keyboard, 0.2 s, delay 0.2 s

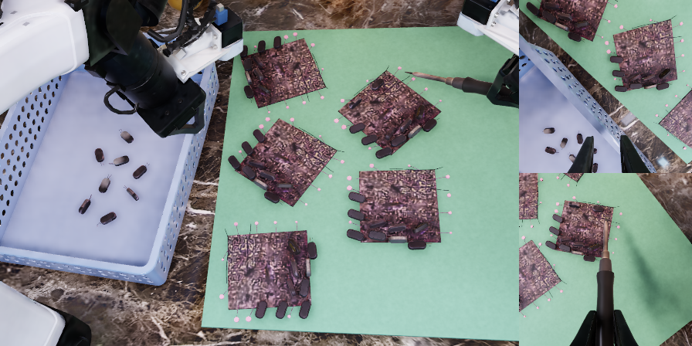R 204 628 442, -38 87 33, 65 -1 76, 15. L -163 615 425, 19 97 16, 62 1 -78, 25. Camera 736, -11 87 49, 99 12 0

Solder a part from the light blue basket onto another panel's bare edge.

R> x15 L> a40 f37 s21 k1 e1 j1
